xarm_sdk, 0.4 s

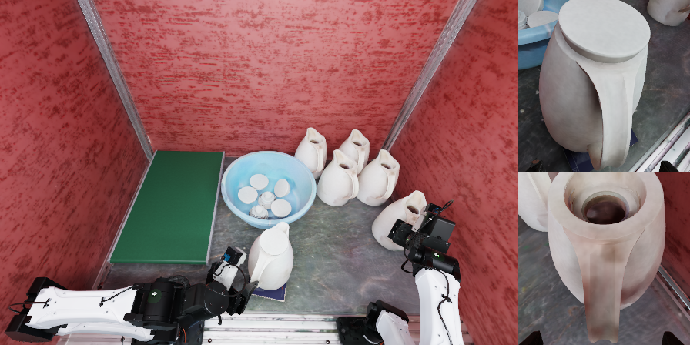R 235 -438 189, 64 -40 -65, -54 -84 -2, 69. L 98 80 204, 57 -64 -52, -65 -73 19, 68. Camera -125 66 867, 67 -3 -74, -2 -100 3
right.set_servo_cartesian([235.3, -438.0, 189.1, -178.5, -49.3, -33.9])
right.set_gripper_position(650)
left.set_servo_cartesian([97.9, 80.4, 204.0, 160.2, -56.6, -24.9])
left.set_gripper_position(641)

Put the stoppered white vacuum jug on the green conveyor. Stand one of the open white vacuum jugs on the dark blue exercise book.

right.set_servo_cartesian([235.6, -438.0, 194.0, -178.2, -50.7, -34.1])
right.set_gripper_position(644)
left.set_servo_cartesian([90.6, 67.2, 208.0, 157.0, -57.7, -21.7])
left.set_gripper_position(639)
